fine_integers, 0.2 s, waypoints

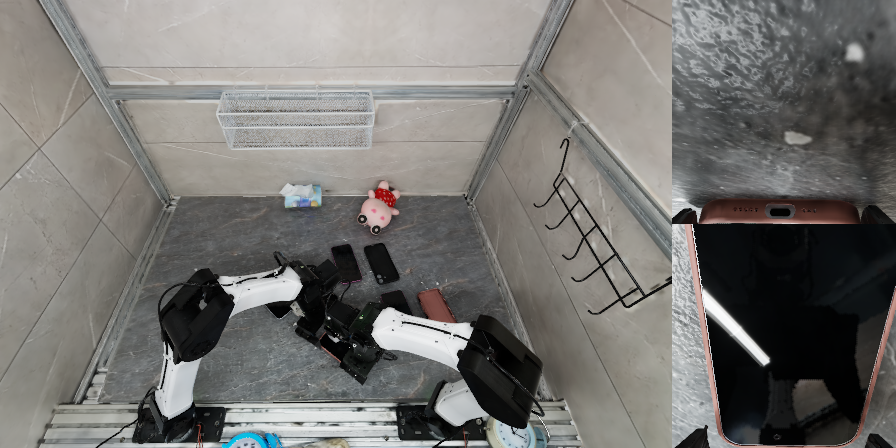R 133 -134 33, 1 -3 -100, 79 -61 3, 72. L 212 -37 18, -25 -29 -92, 79 -61 -2, 82. Camera -117 -57 888, 64 -1 -77, -1 -100 0
13295,-13375,3327,27879,13762,-29,7196,21178,-3672,1799,26344,13032,-5325,8172

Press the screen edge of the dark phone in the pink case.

13246,-13583,2846,27883,13594,-68,7168,21173,-3669,1777,26338,13031,-5351,8096
